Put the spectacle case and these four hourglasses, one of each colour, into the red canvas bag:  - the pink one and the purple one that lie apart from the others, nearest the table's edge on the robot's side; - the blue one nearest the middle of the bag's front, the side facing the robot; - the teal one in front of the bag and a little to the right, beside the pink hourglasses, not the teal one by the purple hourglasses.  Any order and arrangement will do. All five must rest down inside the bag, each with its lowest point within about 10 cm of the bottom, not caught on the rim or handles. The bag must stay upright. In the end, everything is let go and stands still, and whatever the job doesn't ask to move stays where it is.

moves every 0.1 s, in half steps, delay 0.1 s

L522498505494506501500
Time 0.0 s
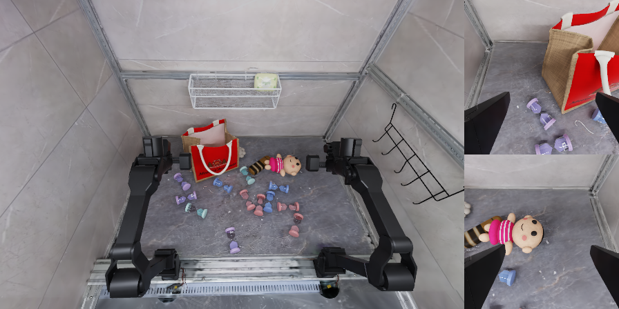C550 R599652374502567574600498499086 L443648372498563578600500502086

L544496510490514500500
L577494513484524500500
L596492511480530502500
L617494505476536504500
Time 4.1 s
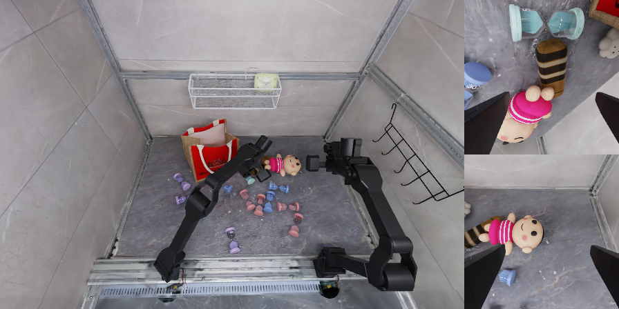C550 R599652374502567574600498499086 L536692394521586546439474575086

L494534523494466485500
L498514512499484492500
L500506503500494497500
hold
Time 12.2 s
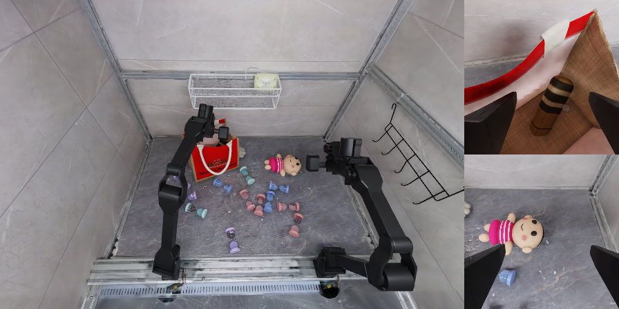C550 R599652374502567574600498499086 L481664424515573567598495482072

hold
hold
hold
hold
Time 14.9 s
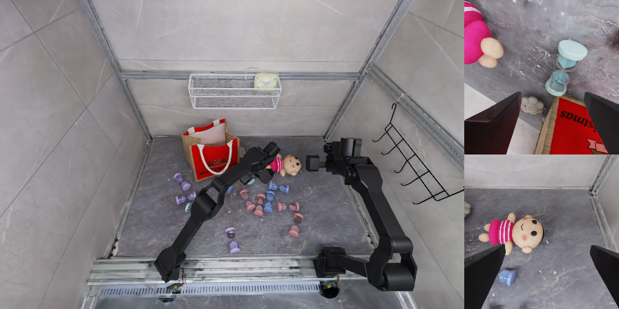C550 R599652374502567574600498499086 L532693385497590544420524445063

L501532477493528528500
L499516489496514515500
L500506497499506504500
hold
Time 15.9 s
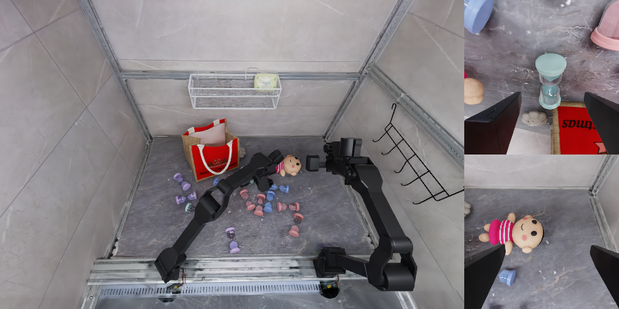C550 R599652374502567574600498499086 L531699382489590542409508459063

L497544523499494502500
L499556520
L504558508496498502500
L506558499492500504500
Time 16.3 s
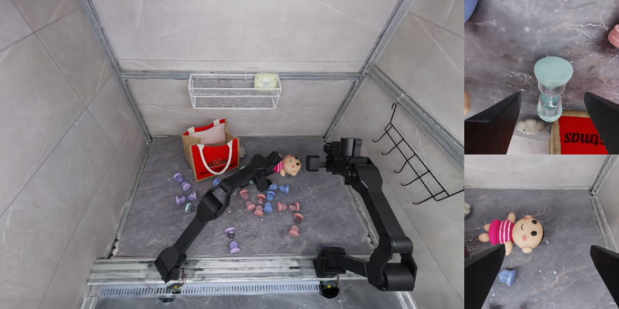C550 R599652374502567574600498499086 L531707385487590541411507456063

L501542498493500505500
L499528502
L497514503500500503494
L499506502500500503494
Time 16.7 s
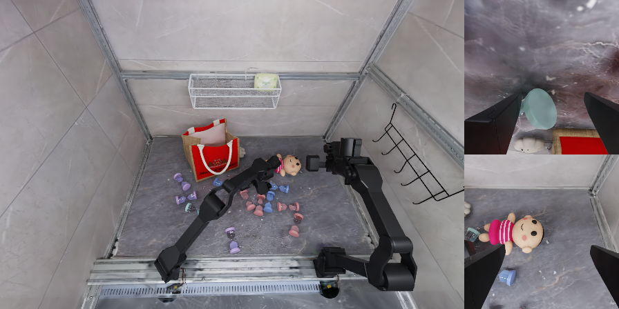C550 R599652374502567574600498499086 L531715385485591538411503455060

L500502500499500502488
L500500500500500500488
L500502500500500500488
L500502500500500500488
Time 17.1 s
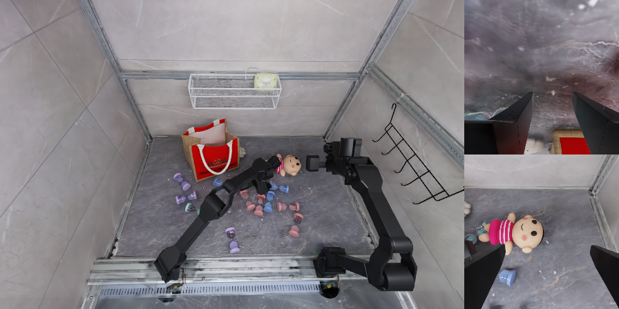C550 R599652374502567574600498499086 L531715385484591538411503455042

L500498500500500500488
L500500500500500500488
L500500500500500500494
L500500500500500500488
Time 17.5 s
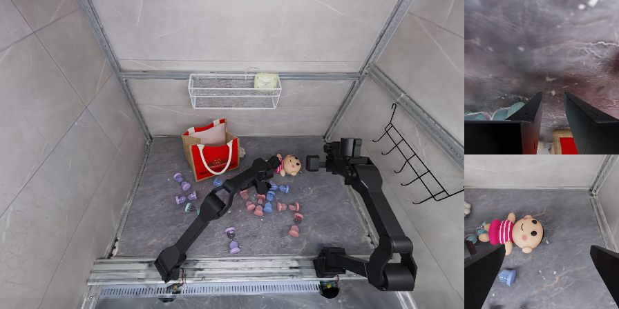C550 R599652374502567574600498499086 L531715385484591538411503455013

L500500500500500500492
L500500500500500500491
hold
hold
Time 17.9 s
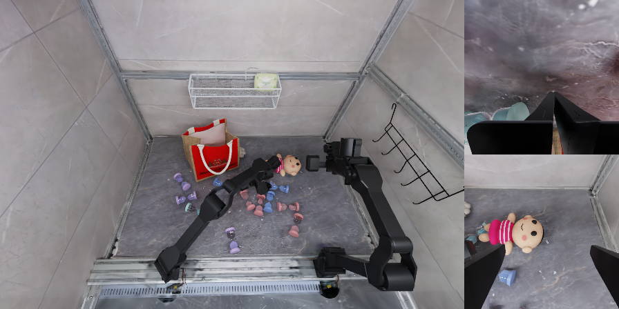C550 R599652374502567574600498499086 L531715385484591538411503455001

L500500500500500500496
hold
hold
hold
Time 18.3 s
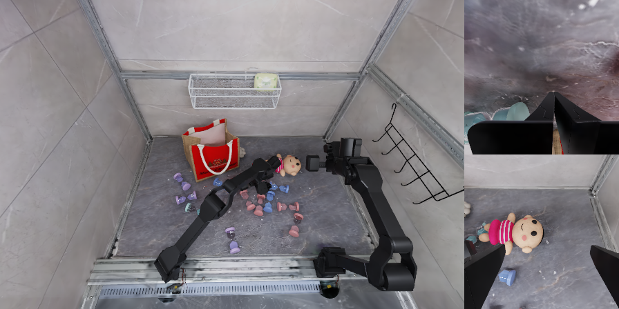C550 R599652374502567574600498499086 L531715385484591538411503455000

hold
L500500500500500500540
L500500500500500500540
L500500500500500500540
L500500500500500500531
L500500500500500500514
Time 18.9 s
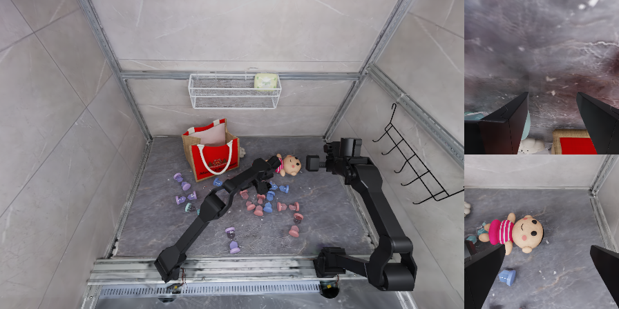C550 R599652374502567574600498499086 L531715385484591538411503455055

L500500500500500500507
hold
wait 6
L513490497501494486500
L528480494503486474500
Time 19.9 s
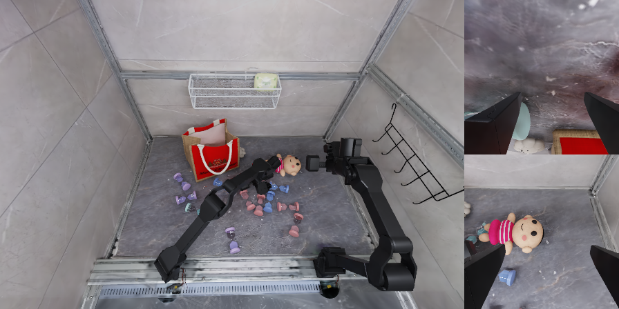C550 R599652374502567574600498499086 L531715385485591538411505455063

L538468498506472458500
L541460497506462448500
L532462505505452443500
L520464514503444443500
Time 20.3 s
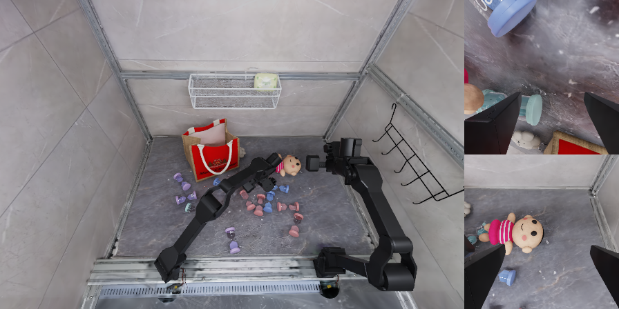C550 R599652374502567574600498499086 L539708385506591541432534435063

L507474516499440445500
L502480517495440447500
L495486516493440448500
L492488516492440447500
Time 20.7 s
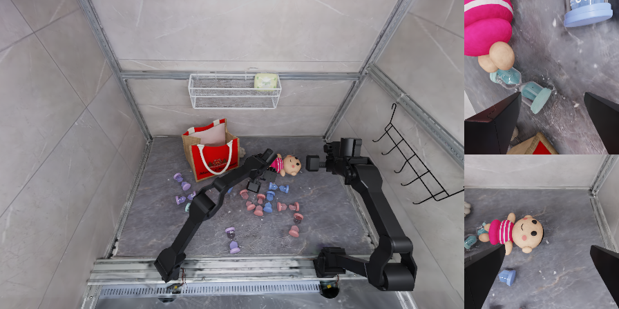C550 R599652374502567574600498499086 L539703389519587546481549415063

L490488515490440446500
L487488516487442446500
L484488513486442445500
L486486511486444445500
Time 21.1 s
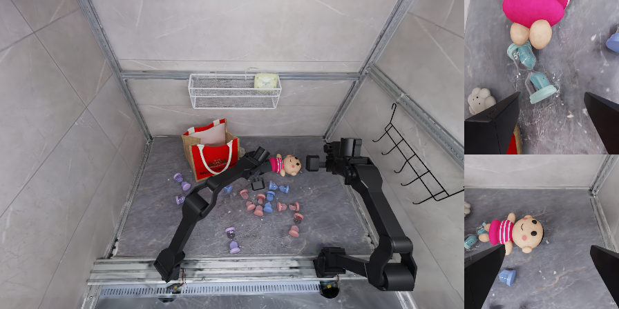C550 R599652374502567574600498499086 L537701392529581550535540415063

L484488510486448447500
L484490507485452452500
L486492504489464463500
L490492502491476472500
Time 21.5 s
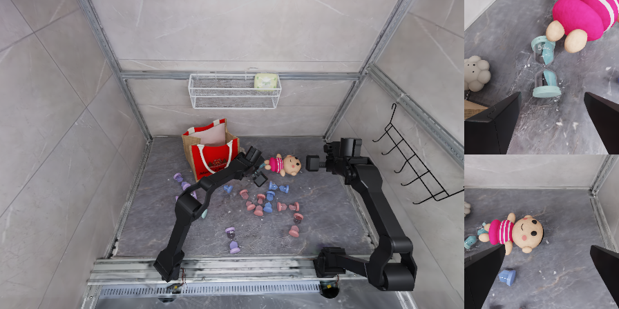C550 R599652374502567574600498499086 L533699394536575555572515432063

L496496502496490486500
L499498502498496496500
hold
hold
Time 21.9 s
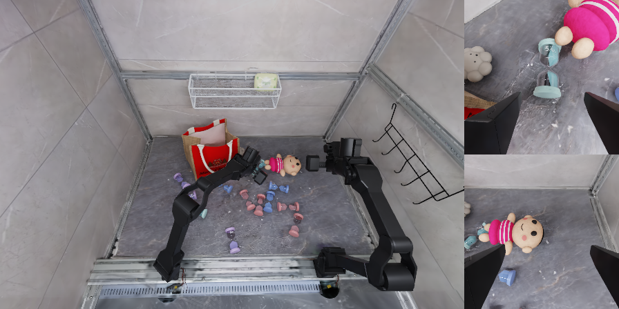C550 R599652374502567574600498499086 L533698394538574556576510436063

hold
hold
L507512511504502501500
L514522521507504503500
L519538531511506506500
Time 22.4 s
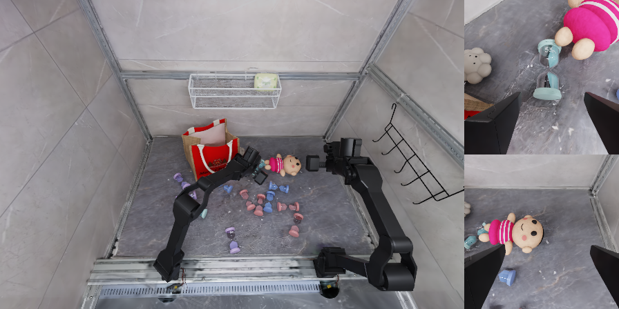C550 R599652374502567574600498499086 L534699395538573557575511435063

L520546532514506509500
L511552524508502506500
L503554515501500506500
L498542509
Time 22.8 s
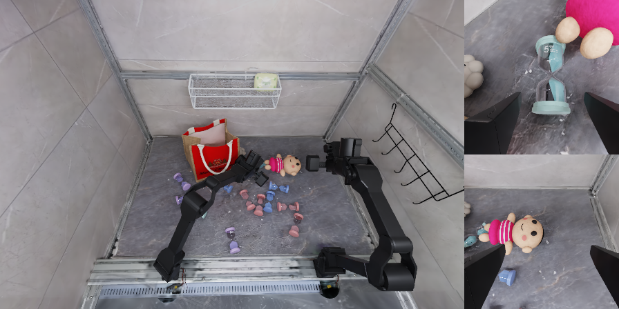C550 R599652374502567574600498499086 L537711400536572560572519433063

L496530505496498502500
L499514502497498500494
L500504500500500500494
L502500501501500498488
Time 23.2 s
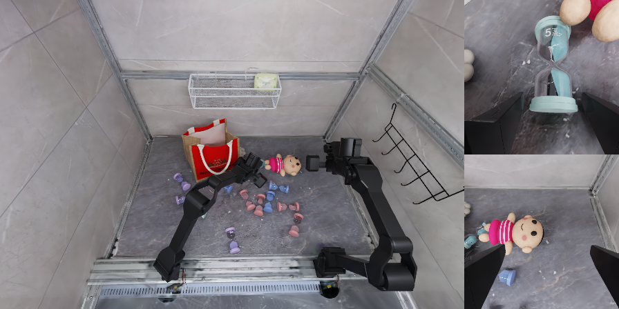C550 R599652374502567574600498499086 L536714401535573559572519434056

L500500500500500500488
L500500500500500500488
L500500500500500500488
L500500500500500500494
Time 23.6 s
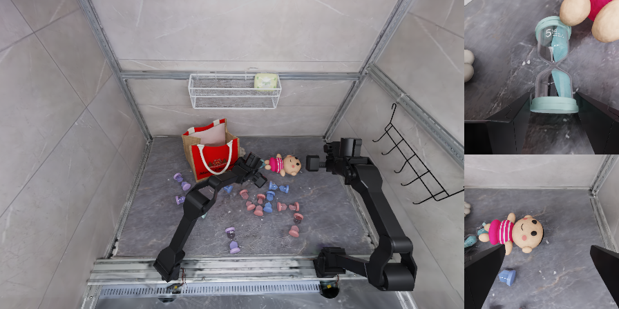C550 R599652374502567574600498499086 L536714401535573559572519434041

L500500500500500500488
L500500500500500500494
L500500500500500500494
L500500500500500500494
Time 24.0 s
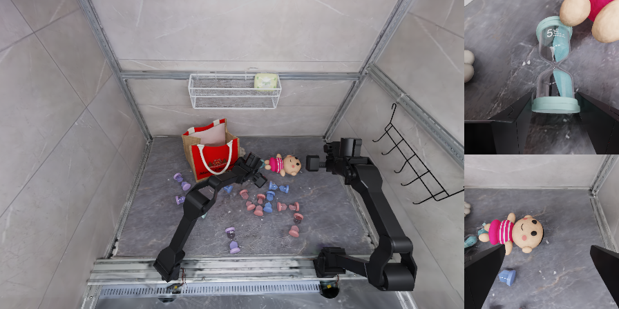C550 R599652374502567574600498499086 L536714401535573559572519434040

L500500500500500500504
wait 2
L495498496497486497500
L492496491493470497500
L485486490492450488500
L479474494494436482500
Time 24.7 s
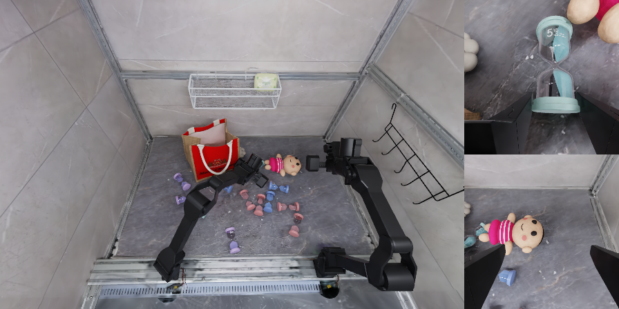C550 R599652374502567574600498499086 L535714400528574561581516444040

L487444500499438473500
L498418506505446465500
L526396506514486480500
L550384502521520499500
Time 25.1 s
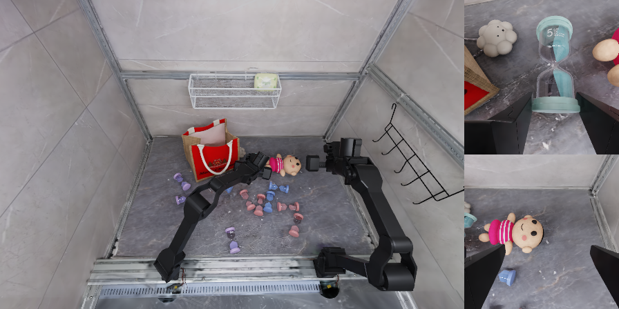C550 R599652374502567574600498499086 L534700401515568571598500480040

L550380499528546523500
L538380500532554534500
L506384512535552546500
L481386520540546553500
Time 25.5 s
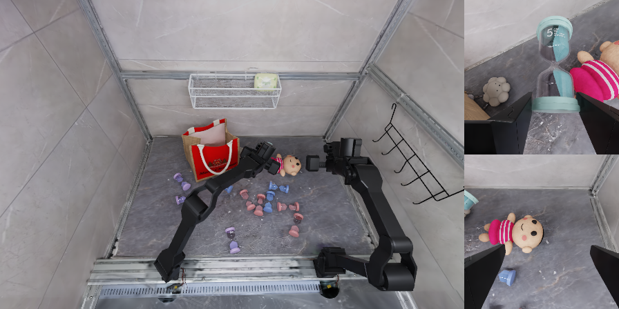C550 R599652374502567574600498499086 L543676401530559575581526448040

L450392529539538560500
L435396532539532563500
L419402532535526565500
L411408530534522566500
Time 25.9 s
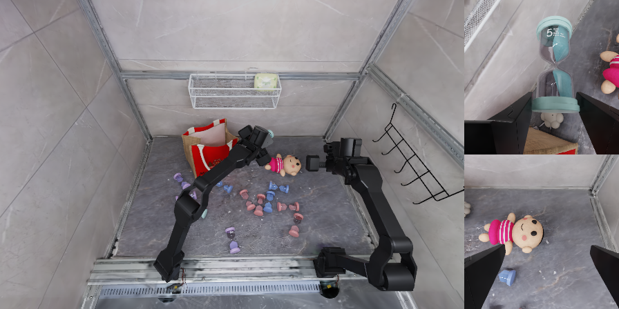C550 R599652374502567574600498499086 L531656409527550582546568443040

L405416525530520571500
L397420525527518574500
L395430518522516577500
L395438515519514578500
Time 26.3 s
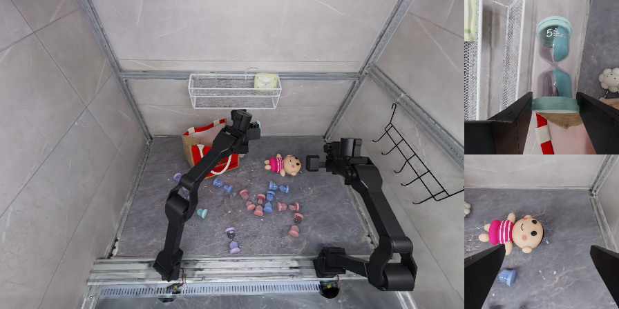C550 R599652374502567574600498499086 L511640414516545588498589454040

L399454510511516578500
L401468507505518579500
L412482503500518572500
L426496502497518567500
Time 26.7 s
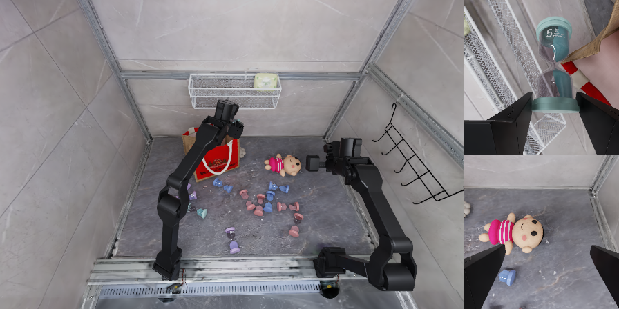C550 R599652374502567574600498499086 L491633416504546588446575463040

L450504501494516552500
L466506501494514539500
L484502500498508519500
L494500501501502506500
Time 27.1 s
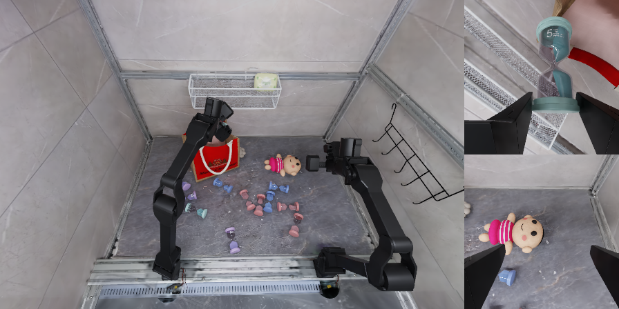C550 R599652374502567574600498499086 L484635417500550586424556467040

hold
hold
hold
hold
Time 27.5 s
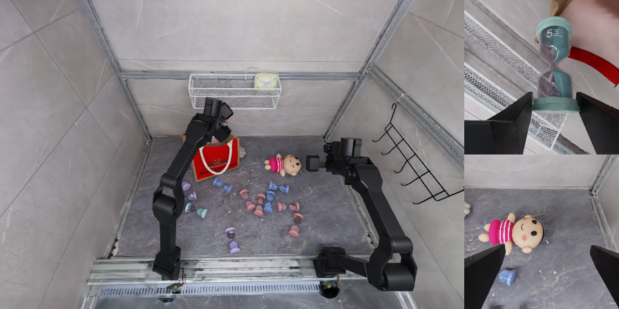C550 R599652374502567574600498499086 L484635417500550587424556467040

L490508500496506515500
L477516502491512526500
L478540508484526541500
L481560510479536548500
L506580512477548541500
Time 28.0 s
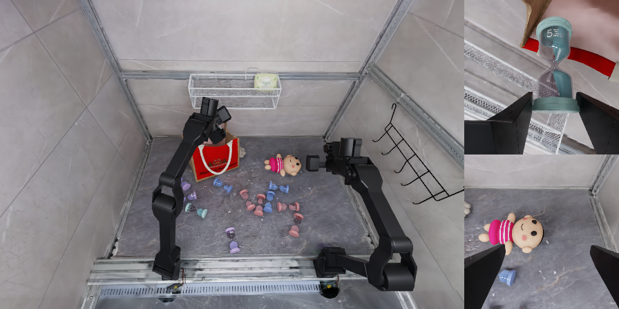C550 R599652374502567574600498499086 L480641417501558581409533477040

L527590511476554529500
L542584508480548515500
L547570502482542506500
L540550499489532501500
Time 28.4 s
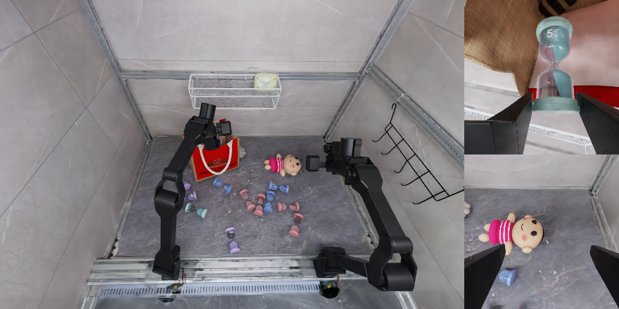C550 R599652374502567574600498499086 L486658418518570569402520505040

L530536498491524498500
L514518499496512499520
L506504499498504499520
L502498501500500500512
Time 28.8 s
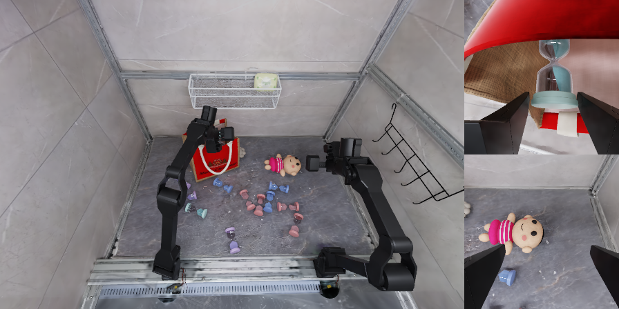C550 R599652374502567574600498499086 L490663418526573563403521515062

hold
hold
hold
hold
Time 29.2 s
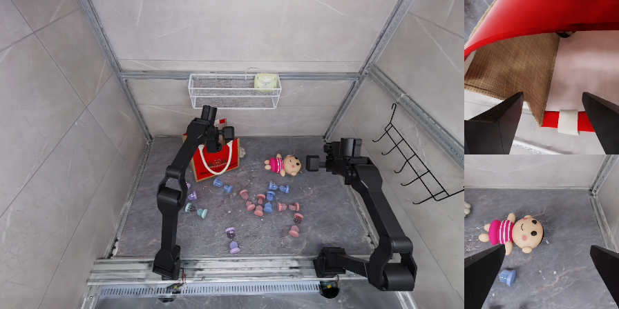C550 R599652374502567574600498499086 L490662418526573563403521515059

hold
hold
hold
hold
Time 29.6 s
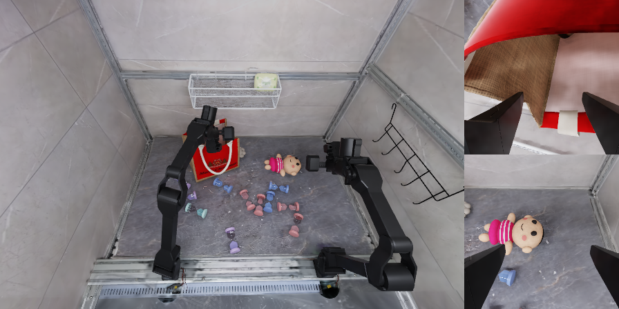C550 R599652374502567574600498499086 L490662418526573563403521515059

hold
L511480496504498495500
L526462493508496491500
L547436484511492480500
L562420478510490475500
L578426461502488466500
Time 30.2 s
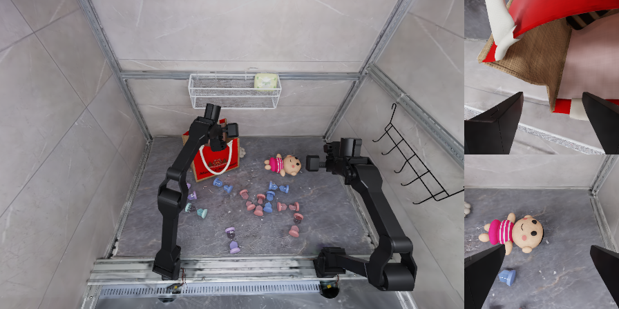C550 R599652374502567574600498499086 L498652416530566569406531511059

L589438448494488459500
L593482436476482457500
L591514430463478460500
L571556429452470471500
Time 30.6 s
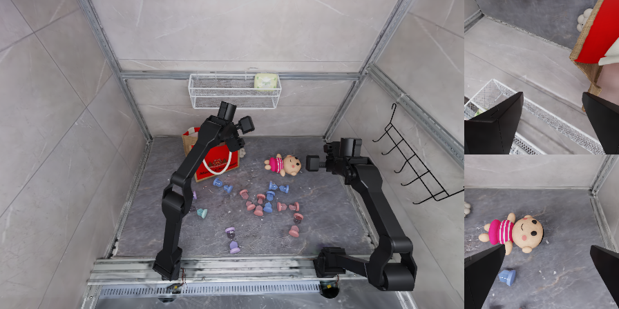C550 R599652374502567574600498499086 L517645403539565565417556493059

L554588433447468483500
L531604437448464494500
L516610439450464501500
L495610442456462513500
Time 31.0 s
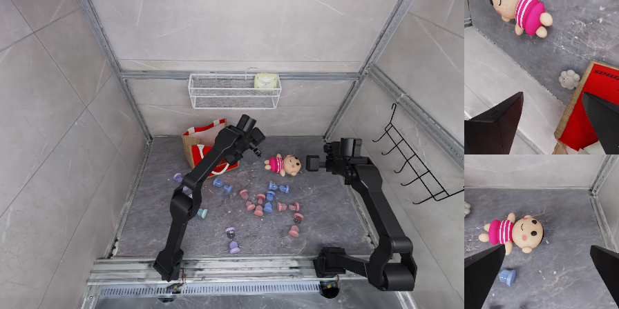C550 R599652374502567574600498499086 L524664390528583548427551454059

L479614444458462523500
L458608447465462533500
L446604449468464539500
L439588451474468541500
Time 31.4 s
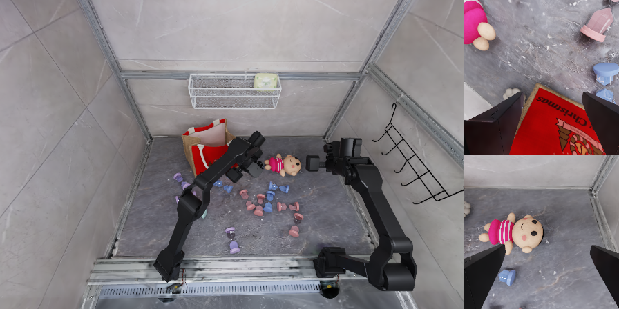C550 R599652374502567574600498499086 L517685379499596529435521427059

L437576454479472542500
L448554466485480534500
L461536476490488528500
L480514486496494515500
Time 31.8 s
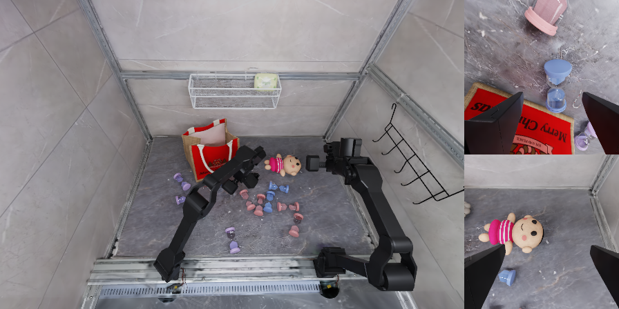C550 R599652374502567574600498499086 L506696371472594517444498417059

L492504494498498506500
hold
hold
hold
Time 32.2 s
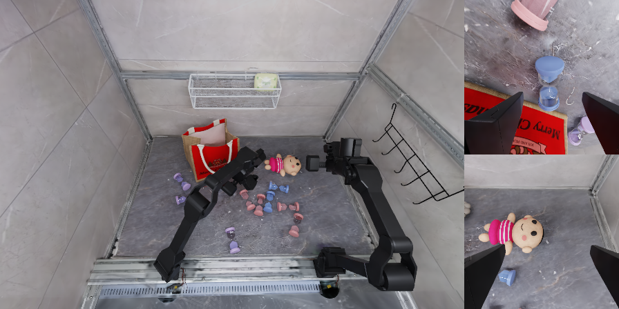C550 R599652374502567574600498499086 L505697371469594516445496416059

hold
L495516506502498501500
L490534510
L485552509502496501500
L485558509
L492560504500496500500
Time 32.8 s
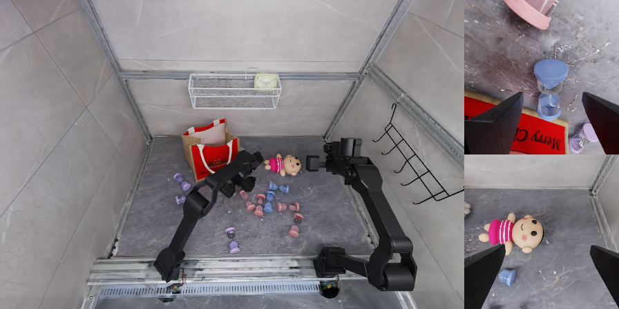C550 R599652374502567574600498499086 L503704372468593516447496415059

L497558500497498500500
L500546500
L497532500500500497500
L499516502500500497494
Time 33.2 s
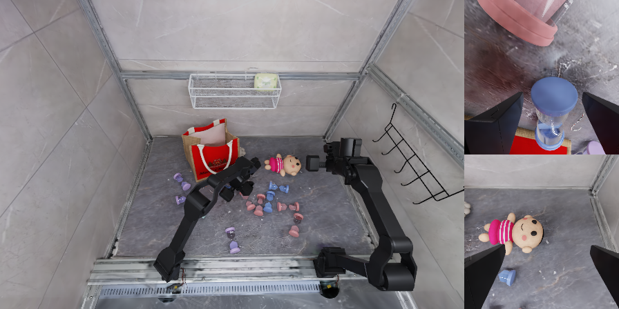C550 R599652374502567574600498499086 L502715372468594515448496415059

L500506500500500500494
L500498500500500500488
L500500500500500500488
L500500500500500500488
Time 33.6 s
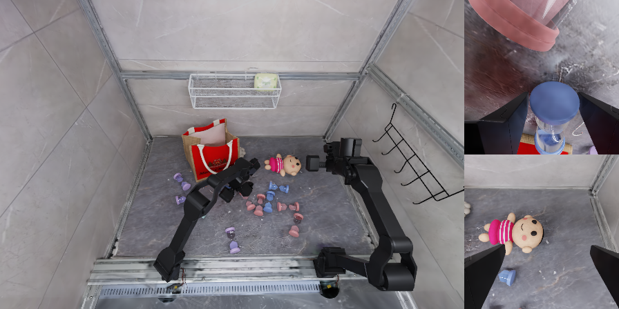C550 R599652374502567574600498499086 L502716372469594515448496415042

L500500500500500500488
L500500500500500500494
L500500500500500500488
L500500500500500500494
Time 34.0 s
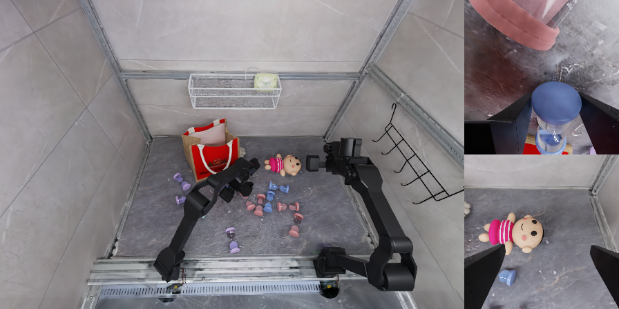C550 R599652374502567574600498499086 L502716372469594515448496415040

L500500500500500500494
L500500500500500500494
L500500500500500500504
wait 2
L514484509507490488500
L529468518515482479500
